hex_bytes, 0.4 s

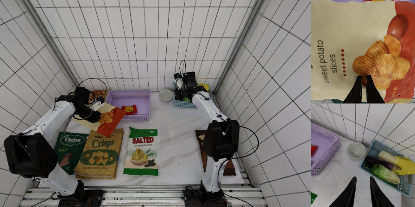R 149 591 601, -16 69 71, 91 -17 37, 32. L -353 652 430, 11 96 25, 90 1 -43, 6. Camera 801, 0 76 65, 100 0 0

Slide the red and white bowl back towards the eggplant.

6C293863B7AC7508C0A8684BA628137A8805929F70
